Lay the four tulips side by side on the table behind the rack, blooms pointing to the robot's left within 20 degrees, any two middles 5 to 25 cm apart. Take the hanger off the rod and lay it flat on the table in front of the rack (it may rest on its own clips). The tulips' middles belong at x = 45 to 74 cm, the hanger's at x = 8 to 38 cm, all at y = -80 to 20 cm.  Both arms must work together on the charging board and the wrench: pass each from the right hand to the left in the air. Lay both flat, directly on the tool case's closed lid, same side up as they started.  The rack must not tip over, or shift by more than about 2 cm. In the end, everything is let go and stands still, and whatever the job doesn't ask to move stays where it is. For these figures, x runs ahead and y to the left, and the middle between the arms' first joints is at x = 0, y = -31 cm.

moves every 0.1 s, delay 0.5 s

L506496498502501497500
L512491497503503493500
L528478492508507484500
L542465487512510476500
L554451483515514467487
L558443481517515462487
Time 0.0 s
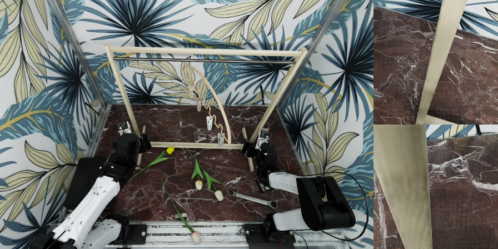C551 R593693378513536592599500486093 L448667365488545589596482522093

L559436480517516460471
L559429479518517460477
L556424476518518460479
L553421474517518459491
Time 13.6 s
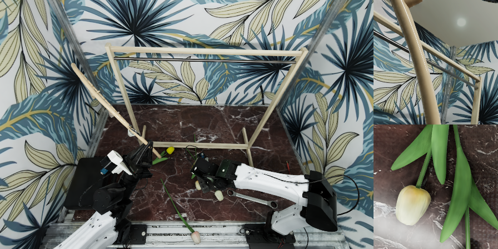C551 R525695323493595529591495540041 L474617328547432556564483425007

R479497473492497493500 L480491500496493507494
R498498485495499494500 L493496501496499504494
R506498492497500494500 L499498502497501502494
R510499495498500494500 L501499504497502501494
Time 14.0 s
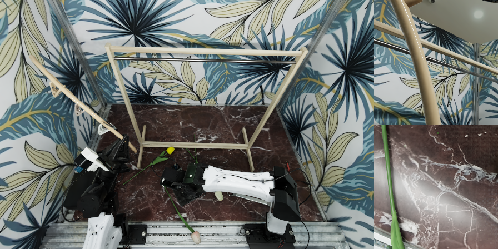C551 R503693307496600509586499552041 L456613329544436563577491437007

R510499496498501494500 L500499504498502501494
R508499496499501495500 L499499505497501501494
R508499496499500495500 L499499505
R507500497499500496500 L498499505
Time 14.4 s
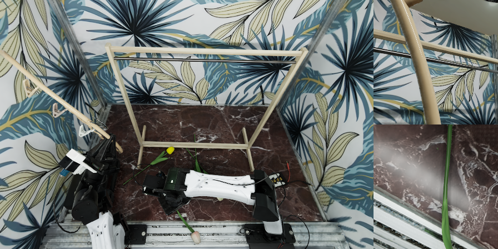C551 R493692299497600501583502556041 L450610328542440568583496445007

R505501498499500496500 L497501505
R503501498 L497502505
L499501503
hold
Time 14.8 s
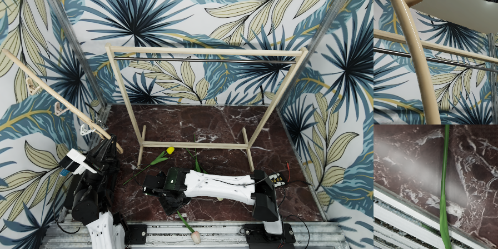C551 R494692299498600500583501555041 L450610327544441568583497444007

hold
hold
hold
hold
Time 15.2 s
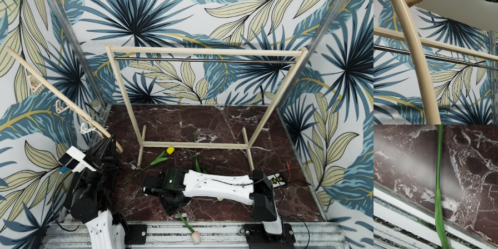C551 R495692298502600499583499555041 L450610329544442569582496444007

hold
hold
hold
hold
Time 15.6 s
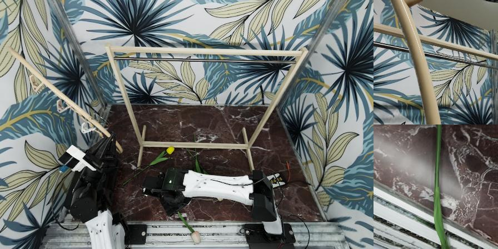C551 R496692298503600499583498555041 L450610329544443569582495444007

hold
hold
hold
hold
R491511502501500505500
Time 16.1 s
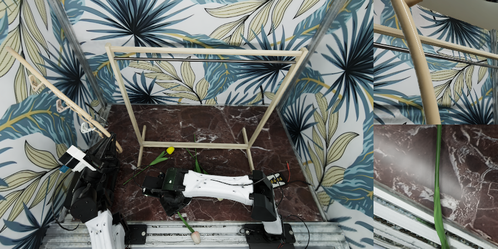C551 R496692298503600499583498555041 L450610329544443569583495444007

R483521504502500508500
R484547504502499508500
R487565505502499507500
R494569503501499503500
R497564503500499501500
R499546503500500500500
R503531502500500499500
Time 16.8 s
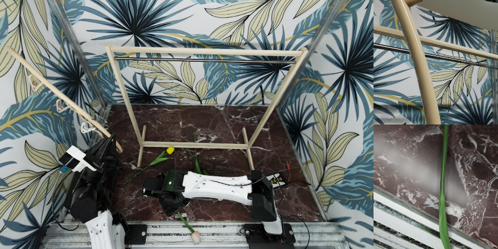C551 R494696298500600500583500555041 L450610329544442569583496444007

R503516502
R504509502
R505508502500499499480
R506507502500499498480
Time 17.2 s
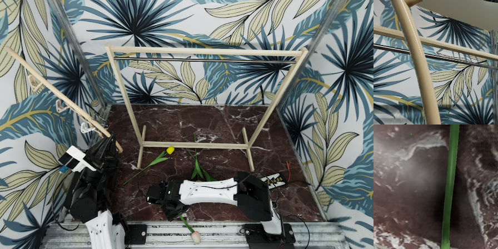C551 R495713298501600500583500555041 L450610329543442569583496444007

R506506502500499498489
R506506502
R506506501
R505505500
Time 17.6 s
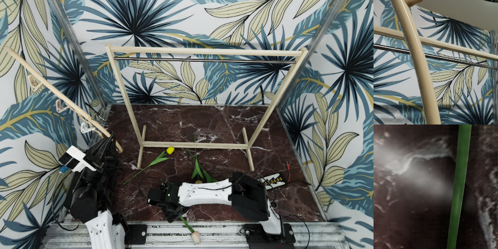C551 R494719298500600500583500555036 L450610329543442569583496444007

R505505500500499498478
R505505500500499498478
R505505500500499498493
R504505500500499498495
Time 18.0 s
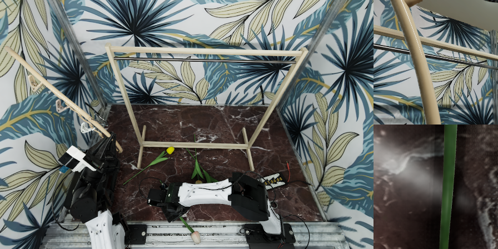C551 R495720298500600500583500555021 L450610329543442569583496444007

R504505500500500498495
R504505500500500499495
R504505500
R504505500
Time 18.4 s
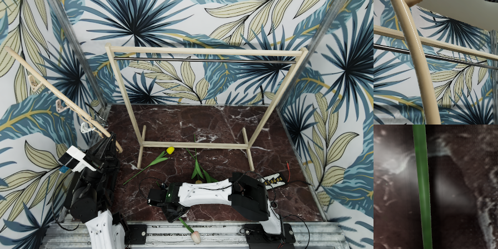C551 R495720298500600500583500555006 L450610329543442569583496444007

R504505500
R504505500
R504505500
R504505500
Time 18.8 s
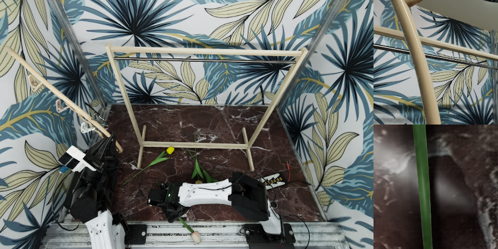C551 R495720298500600500583500556005 L450610329543442569583496444007

R504505500
R504505500
R504505500
R504505500
R504505500
R504505500
R504505500
R504500500499500497495
R505495500499500497495
R507481503499502497495
R509467507499504496495
R511454523499512499495
R510444538500519503495
R513442555502527508495
R513440565504532511495
R514445570505534513495
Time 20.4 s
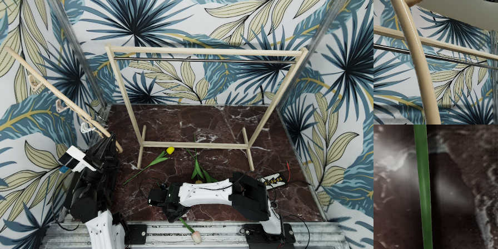C551 R496719298502600500583499556005 L450610329543442569583496444007

R514450573506534514495
R516456574506535515495
R517457575507535515495
R515458576508535517495
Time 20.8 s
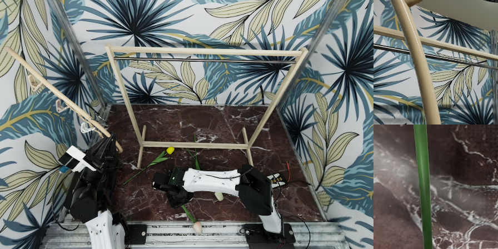C551 R500710311503600499591498540005 L450610329543442569583496444007

R513458578509535519495
R514459579509535519495
R516461580510535519495
R517465581510535519495
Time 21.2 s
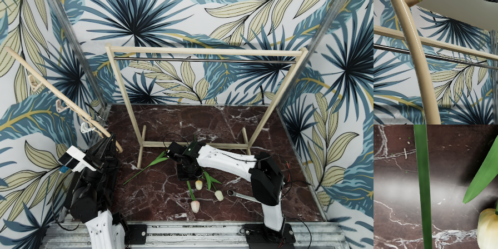C551 R508702334495600503600505506005 L450610329543442569583496444007

R519473581510535518495
R520480582509534517495
R521482583510534517495
R523483584512534517495
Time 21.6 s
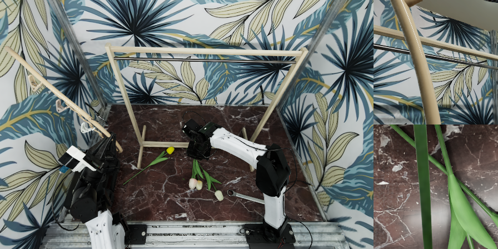C551 R517695358486598512594517471005 L450610329543442569583496444007

R525483584514535517495
R528486584516534516495
R529488586518534515495
R533494586519534512495
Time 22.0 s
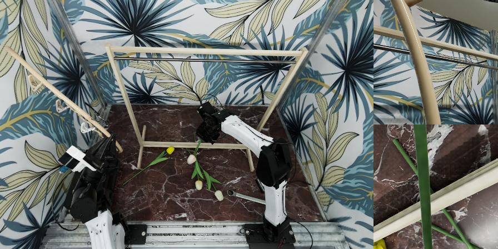C551 R526692382481595525576531442005 L450610329543442569583496444007

R535497586521535511495
R537502582522534509495
R538505579522533508495
R535508573522529507495
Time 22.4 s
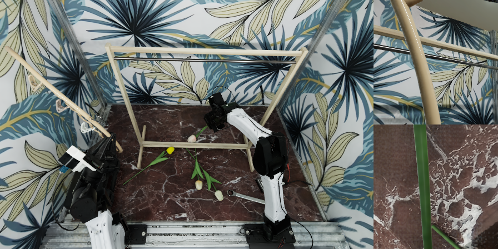C551 R536694405481590539549543424005 L450610329543442569583496444007

R533510567521526506495
R524509551517519504495
R517506540514514503495
R509496528511508502495
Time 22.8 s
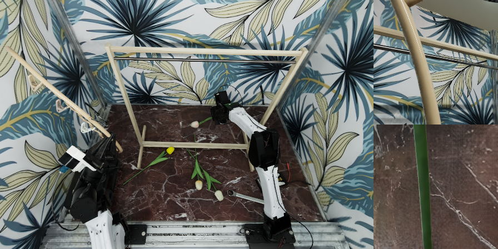C551 R548703427490583554521555419005 L450610329543442569583496444007

R507493519509506500495
R507492513506505500495
R507492510505504499495
R507492509505504499519
